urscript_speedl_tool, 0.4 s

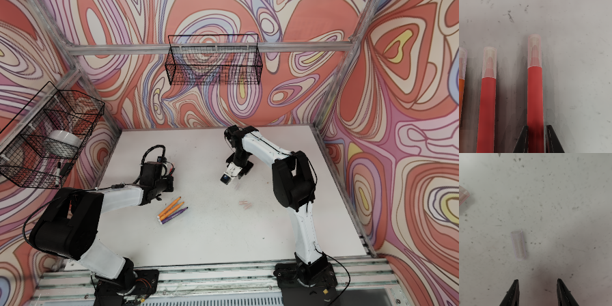R 27 728 467, -13 99 -4, -81 -8 58, 36. L -285 765 461, 4 75 66, 100 -3 -3, 14. Camera 792, -1 78 63, 100 1 0

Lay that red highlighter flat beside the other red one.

speedl(in_tool([0.001, 0.001, -0.001, -0.01, 0.00, 0.00]), a=5) # right
rq_move(155) # right
speedl(in_tool([-0.005, 0.000, 0.004, -0.01, 0.00, 0.00]), a=5) # left
rq_move(255) # left
